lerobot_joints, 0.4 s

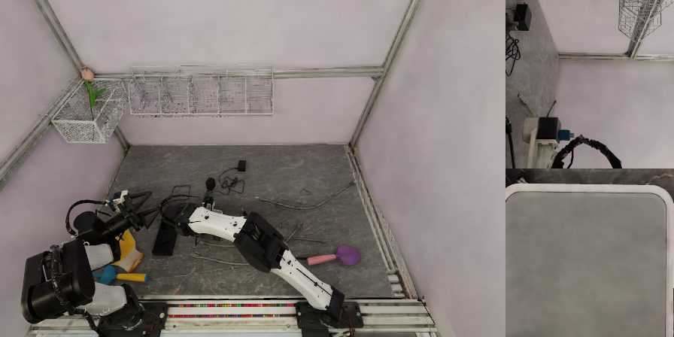R joints 63 142 118 -62 25 74, 290 104 16, 41 -12 -90, -23 -97 3, 91. L joints 26 82 16 66 73 -91, 304 272 183, 68 -74 0, 1 1 100, 92. Camera -121 -73 878, 64 0 -77, 0 -100 -1
{"right_j1.pos": 62.7, "right_j2.pos": 141.8, "right_j3.pos": 118.2, "right_j4.pos": -61.6, "right_j5.pos": 25.0, "right_j6.pos": 73.5, "right_grip.pos": 99, "left_j1.pos": 26.1, "left_j2.pos": 81.6, "left_j3.pos": 16.0, "left_j4.pos": 66.0, "left_j5.pos": 73.3, "left_j6.pos": -91.0, "left_grip.pos": 100}

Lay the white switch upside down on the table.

{"right_j1.pos": 62.0, "right_j2.pos": 142.2, "right_j3.pos": 118.4, "right_j4.pos": -60.3, "right_j5.pos": 24.0, "right_j6.pos": 72.6, "right_grip.pos": 56, "left_j1.pos": 26.1, "left_j2.pos": 81.6, "left_j3.pos": 16.0, "left_j4.pos": 66.0, "left_j5.pos": 73.3, "left_j6.pos": -91.0, "left_grip.pos": 100}
